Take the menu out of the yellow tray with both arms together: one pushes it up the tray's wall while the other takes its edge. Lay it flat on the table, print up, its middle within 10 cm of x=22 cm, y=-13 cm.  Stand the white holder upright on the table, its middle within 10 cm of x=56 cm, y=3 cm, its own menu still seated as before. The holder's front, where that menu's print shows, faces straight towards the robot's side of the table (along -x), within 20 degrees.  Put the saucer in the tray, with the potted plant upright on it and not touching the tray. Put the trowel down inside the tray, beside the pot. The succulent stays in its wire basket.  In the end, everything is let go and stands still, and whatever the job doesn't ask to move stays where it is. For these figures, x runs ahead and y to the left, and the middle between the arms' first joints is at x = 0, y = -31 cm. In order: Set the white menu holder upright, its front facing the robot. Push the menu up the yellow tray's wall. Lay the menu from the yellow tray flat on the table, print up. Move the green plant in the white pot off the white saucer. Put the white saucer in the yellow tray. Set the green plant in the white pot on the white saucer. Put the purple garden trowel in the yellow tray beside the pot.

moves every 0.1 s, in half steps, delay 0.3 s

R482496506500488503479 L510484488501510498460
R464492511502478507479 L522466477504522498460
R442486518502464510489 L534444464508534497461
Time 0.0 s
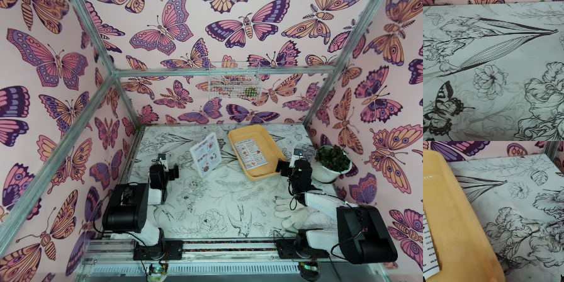C551 R597691375518541590598498481091 L436703378495542591600503504092

R429478523504454514500 L542430457510544495481
R441476523505462510500 L539452465505538497490
R437472527506460511500 L545462460501542496500
R434472527506456511500 L552468452498546496500
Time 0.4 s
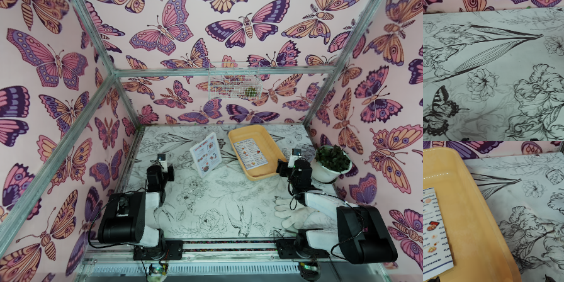C551 R591692375504542591600503494071 L438695374505538592600502493035

R444474525506464508500 L542474457498538496500
R439470524508460509500 L546460456504542495500
R434470525509456511500 L552456452502546494500
R445472524508462509500 L541462462501538496500
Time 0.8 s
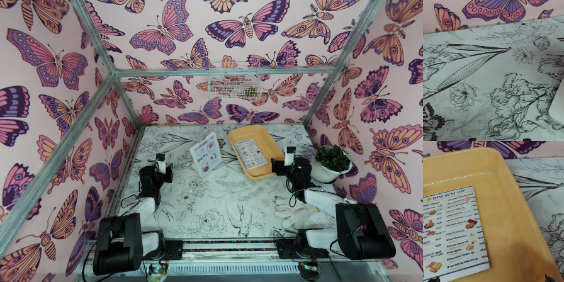C551 R582690378485542590599509513071 L443687369522534592597501476034

R441470525509460511500 L545444460507542495500
R434466527511456512500 L550436458507546495500
R444468525512464510500 L540444463507538495500
R439468524512460510500 L545436460510542495500
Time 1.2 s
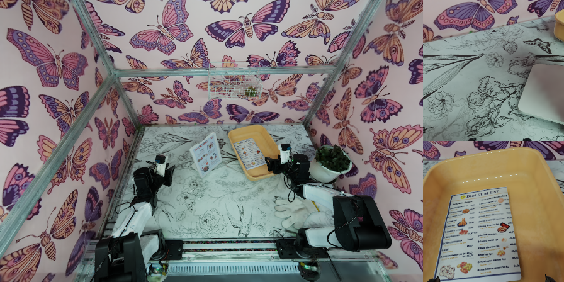C551 R574690380467541585594515529071 L449683363538532587592499460034

R431468522514456512500 L549436453508546494500
R441468523513462509500 L540444460507540495500
R433470522514458512500 L540440458508538497500
R424472521515452513500 L541442456507538495500
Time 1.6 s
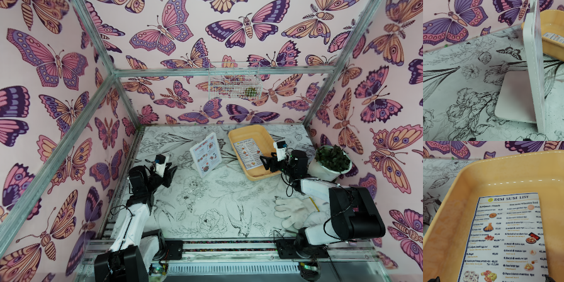C551 R566689383450538578587521545071 L454675358554529579583498445034

R411474523515444516500 L531456464505530497500
R407476522514442517500 L521466476505522497500
R406474519514440517486 L512480484503514497500
R406472517515440519486 L508484488504508498500
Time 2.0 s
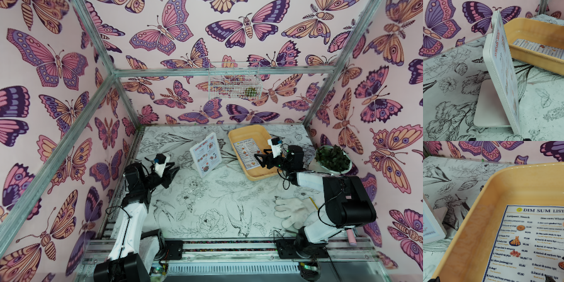C551 R557689387433533567575526561071 L458668354566525571573498432034

R409476514515440519492 L505482491504506498500
R410480509513440519500 L504480493506506500500
R410484509511438518500 L502482494506504500500
R414484507511440518500 L503484497
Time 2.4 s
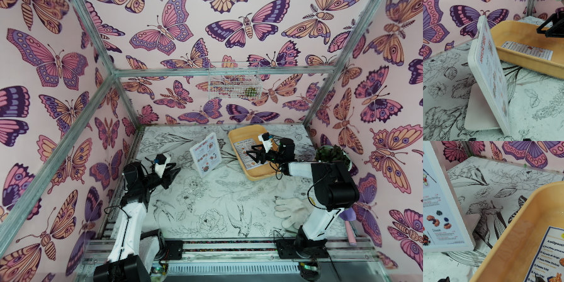C551 R544687391415524547553530579057 L460668352569525568571497429034

R438490499507454514500 L501492498
R448498492504460511500
R457500492501464511500
R455500500502466510500
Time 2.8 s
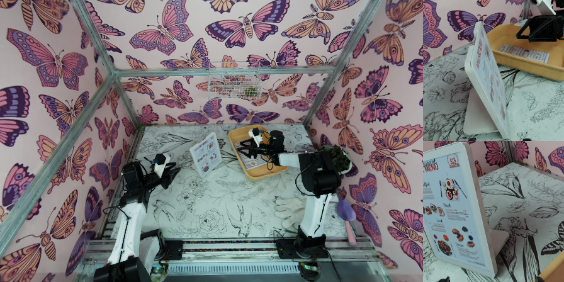C551 R531686395404514524528529592057 L460665352570523567569499428034

R460504497501470508500
R466504494499474507500
R473504495499476504500
R476504497499480504500
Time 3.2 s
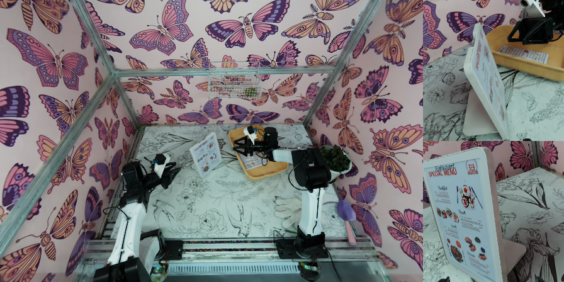C551 R525685396401510511513528595057 L460665352570523567569499428034

R476506497499482504500
R476508497499482504500
R476510497496482505500
R481508497497486503500
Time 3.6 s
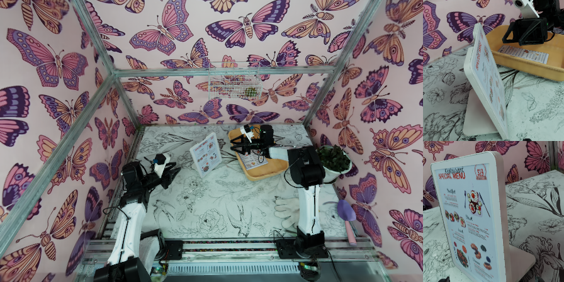C551 R522684396400507502504527596057 L460665352570523567569499428034

R488508495496490502500
R494508495496492502500
R494506498497494500500
R494508498497494500500
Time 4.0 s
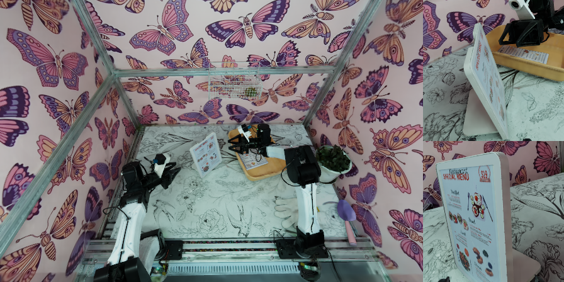C551 R520685396400506497499527596057 L460665352570523567569499428034

R493508499
R494508498
R495508496
R497504497
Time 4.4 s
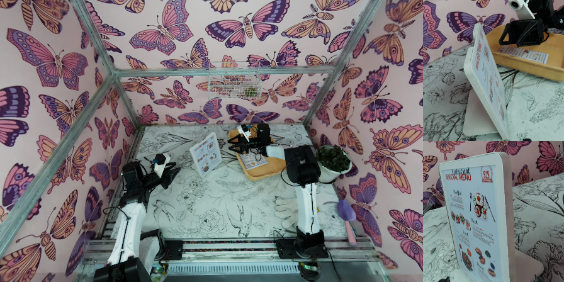C551 R519685397400505496497528596057 L460665352570523567569499428034

hold
hold
hold
hold
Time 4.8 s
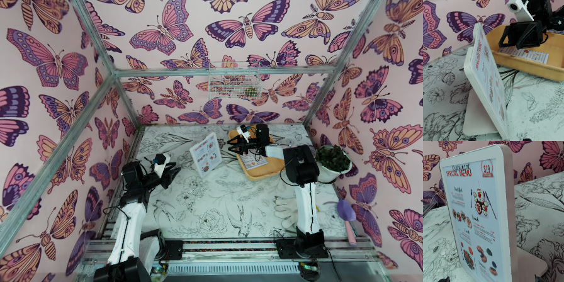C551 R519686396400505494496529596057 L460665352570523567569499428034

hold
R472496508500496500500
R444492512500490500500
R418494509500484500500
R413500499496482499500
R443506496494488498500
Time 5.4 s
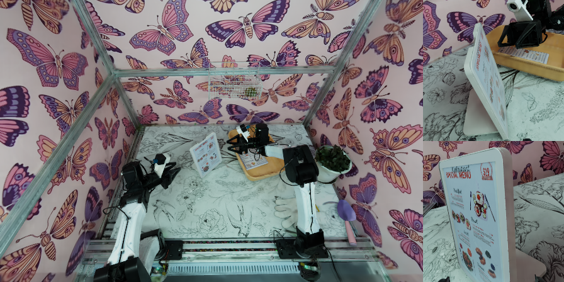C551 R516685398400505492494527596057 L460665352570523567569499428034

R457510495491490498500
R464510495494492498500
R470506501496492499500
R482506500496496499500
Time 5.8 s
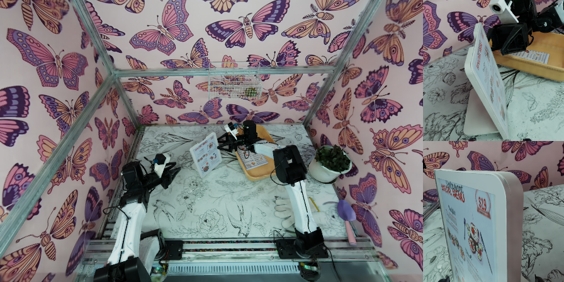C551 R502684396402505482484527595057 L460665352570523567569499428034

R491506495
R498504496496498499472
R501504498496500499472
R500504500496500499479
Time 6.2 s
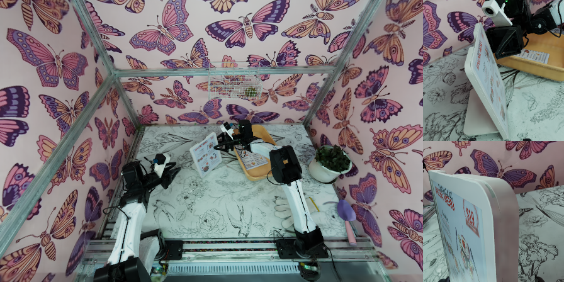C551 R498685397402505479481527594057 L460665352570523567569499428034

R499504502497502497493
R497506503497504497490
R498506506497504497494
R498506509497506497478
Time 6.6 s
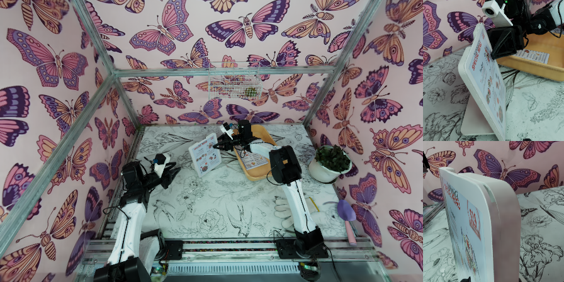C551 R498684396403504477479528594024 L460665352570523567569499428034

R501506511497506497482
R501508517500510497488
R502506510500506497488
R501506508500506497488
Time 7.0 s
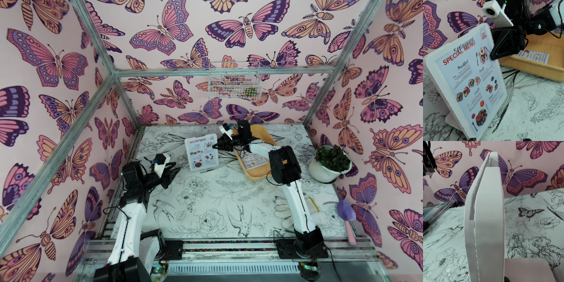C551 R498684395403504476478528593013 L460665352570523567569499428034

R501480508498506499490
R499454507
R499454507
R500456506
R502458504
R502460501
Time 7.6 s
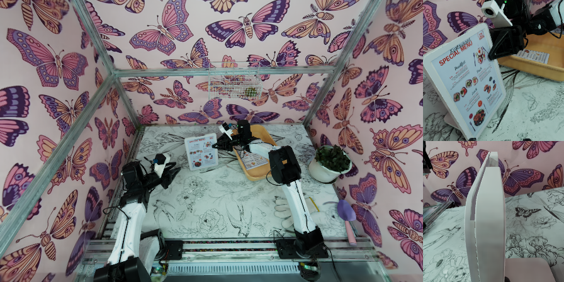C551 R497684395403504477479529593013 L460665352570523567569499428034

R502460501
R502460501
R502460501
R503462500
R503466497506498502490
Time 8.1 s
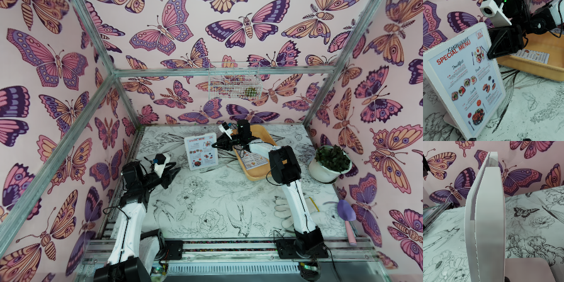C551 R497684396403505478480530593013 L460665352570523567569499428034

R502470494507494504490
R504472493509492505490
R502474491510492506490
R504476490510492506490
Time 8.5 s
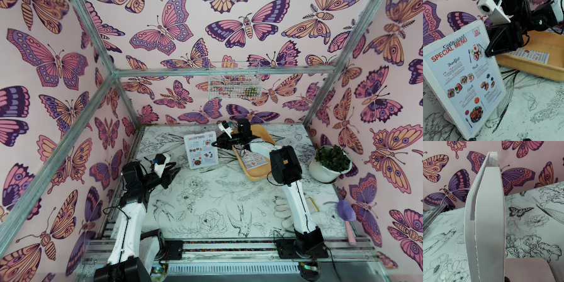C551 R497683397402507482485534593013 L460665352570523567569499428034

R504478490510492506490
R502480491510494506490
R501484493506494505490
R501490496505496504490
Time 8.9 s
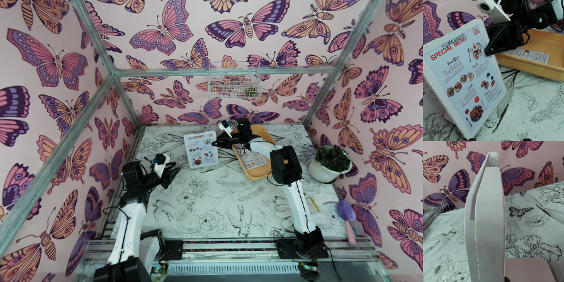C551 R497681397402507481484532593013 L460665352570523567569499428034

hold
hold
R499504502
R500504503
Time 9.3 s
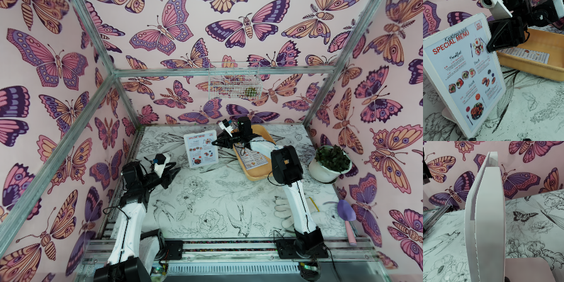C551 R497679396403505478481529594013 L460665352570523567569499428034

R500506503
R500506503
R499506502
R499506502
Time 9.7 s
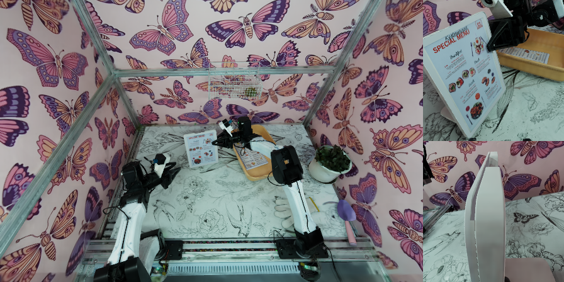C551 R497679396403505478480528594013 L460665352570523567569499428034

R499506502
R499506502
R469504508498510499490
R440504511498518499490
R434506515498520499490
R416512512497522497490
R407518515494526498490
R401522525496532499490
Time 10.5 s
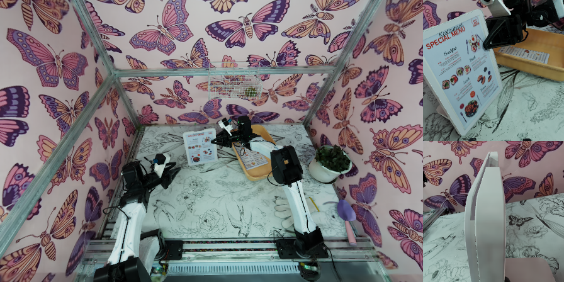C551 R494676398402505483485527595013 L460665352570523567569499428034

R423528531496528499490
R423540537494530498490
R421548540493534496490
R409548540493538496490
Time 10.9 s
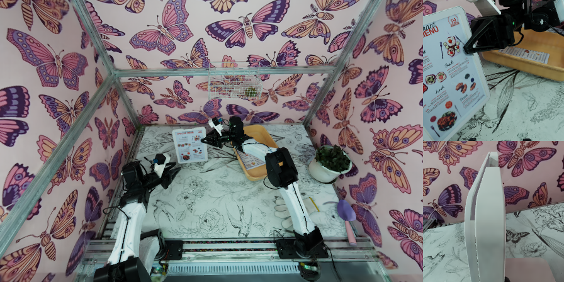C551 R482673396401504489491526596013 L460665352570523567569499428034

R427548535494532495490
R421546530494528495490
R419546533494526495490
R439548534494524498490
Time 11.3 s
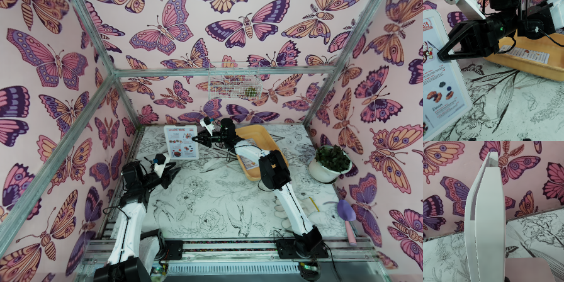C551 R468673399400504502503526597013 L460665352570523567569499428034

R448558529493518496490
R454568526490514494490
R465572525494512495490
R476580519494512495490
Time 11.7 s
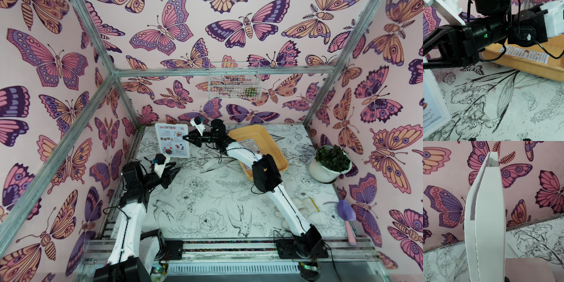C551 R459672400400504508508526596013 L460665352570523567569499428034

R485586511492510493490
R488582511495508496490
R488576508495508496490
R489570506497508497490
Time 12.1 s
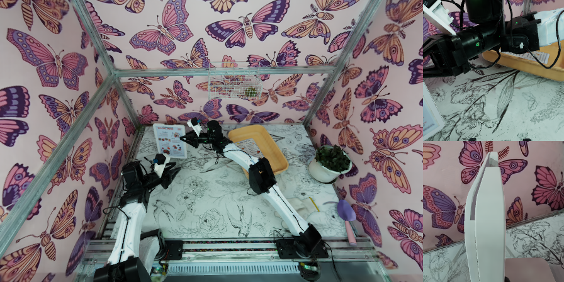C551 R456676403401505510511527596013 L460665352570523567569499428034

R489562506497508497490
R489554506498508499490
R489548506500506500530
R489548506500506500530
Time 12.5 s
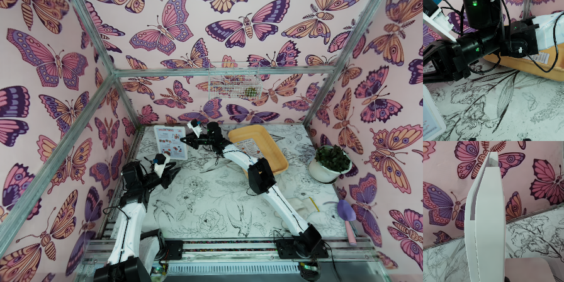C551 R455680403401506510512529595013 L460665352570523567569499428034

R490548505498506499524
R493566505491504492500
R496572505486504488500
R499560504486502488500
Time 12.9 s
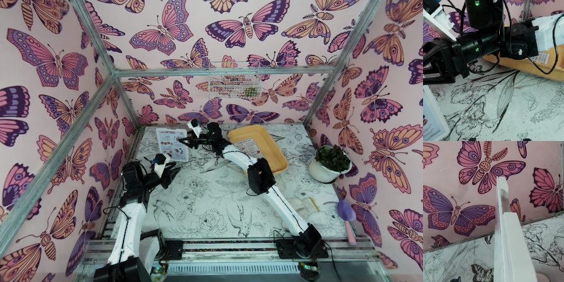C551 R455677403401501511511524597042 L460665352570523567569499428034

R533532499489502491500
R562504493492500493500
R560478491
R572408502510504506488
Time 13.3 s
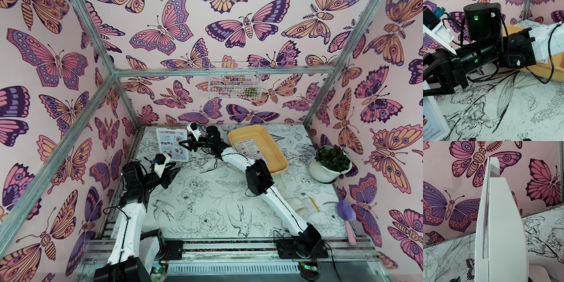C551 R454685403401504513513526595042 L460665352570523567569499428034

R552368511522502514488
R562364501521504510493
R569378499518506507500
R586410495507514492500
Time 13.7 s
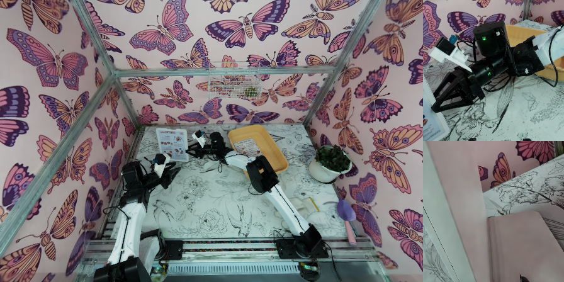C551 R464698401402516514519537591031 L460665352570523567569499428034

R590422504502522483500
R591428508498528477500
R591434508495532472500
R593448506491532468500
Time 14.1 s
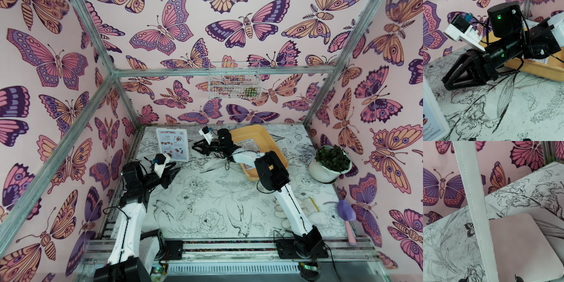C551 R475691401404520521527537589031 L460665352570523567569499428034

R595460506488534465500
R601470503486534464500
R603476500482534463500
R605474498482534463500
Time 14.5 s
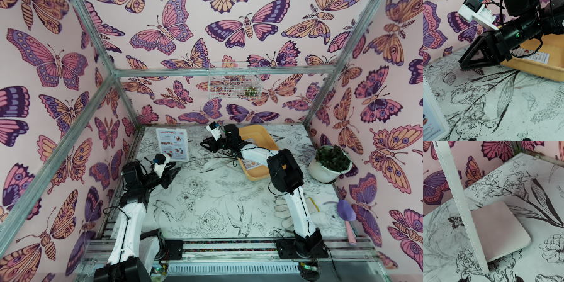C551 R487685402413535534546537581031 L460665352570523567569499428034

R606472497482534463500
R605468495482534463500
R605460495485534463500
R605452498486534464500
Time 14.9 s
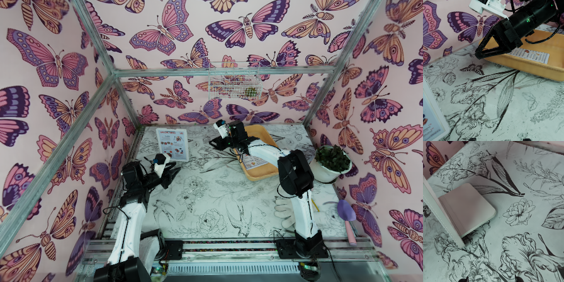C551 R500687403428554543566535566031 L460665352570523567569499428034

R606446497485534466500
R607444495484536467470
R610446492484536467470
R608452488482536466489 L526498483
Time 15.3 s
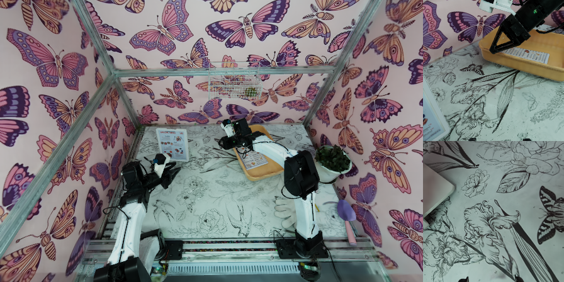C551 R514688404448572547582527551031 L460665352570523567569499428034

R608460485482536466500 L549496465500496500500
R583468484485528474500 L546498466
R575484483483526477500 L548508463497492497500
R573496484480524477500 L547516467491488495500
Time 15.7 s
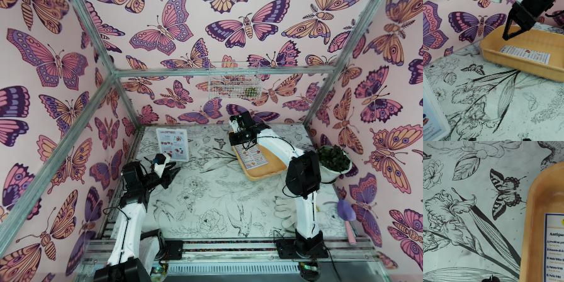C551 R527683405468582548593516534000 L463664350570523568569501428034

R574496488481524476500 L559524459488488495500
R579498489480526474500 L558518458490484496500
R577496485481526476500 L546516466491480498500
R570496484481522479500 L534524476487478499500
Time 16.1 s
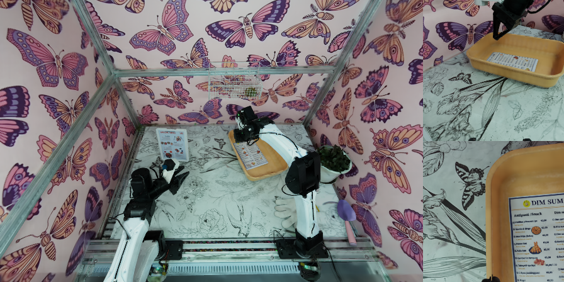C551 R535681405483587546597507522000 L474662342572520566567503426034

R562496480483520480500 L520534489486474501500
R555494482486516483500 L511534496487474502500
R548494481486514485500 L505528497490478502500
R543494481489512488500 L500524500493480502500
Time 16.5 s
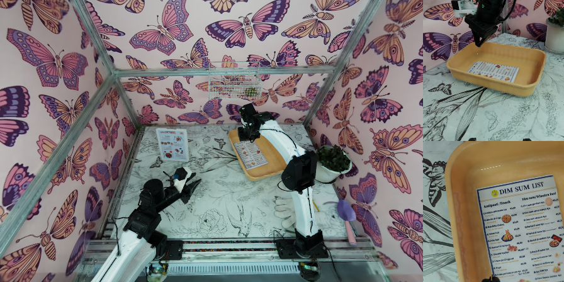C551 R543681405496591541599499512000 L485659334573518566567503426034

R539492486491510489500 L500522500493482502500
R536492486492510491500 L503520497494486500500
R532490491492508493500 L503520497496488502500
R530492489492508493500 L503520497496490502500
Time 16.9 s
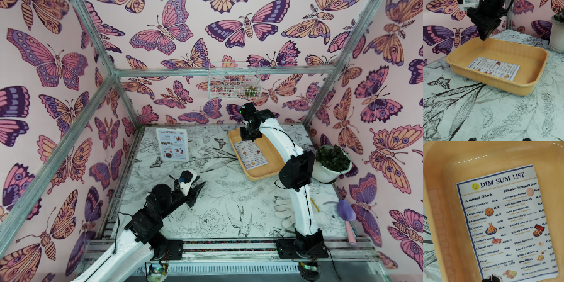C551 R547681405503592538600494507000 L488660332569520569570502429034

R530492489492508493500 L505518497496490502500
R527492487492508493500 L504518498496492502500
R525492487494506495500 L500518503497492500500
R522492487495504496500 L495516506499492502500
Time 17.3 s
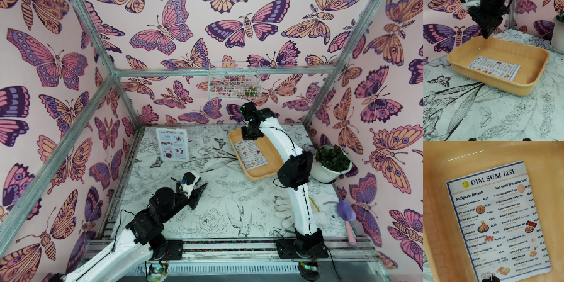C551 R550681405507593536600491504000 L490660330567520571572501431034

R519492487495504496500 L496514505
R518492489 L497514503
R518492489 L500514500
R515492492 L500514500
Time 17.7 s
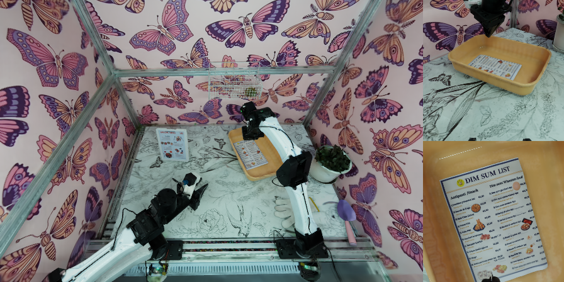C551 R550681405508593535599490503000 L490660330566521573574501433034

R510494495 L500508500
R504492498
R500492500
R497496500
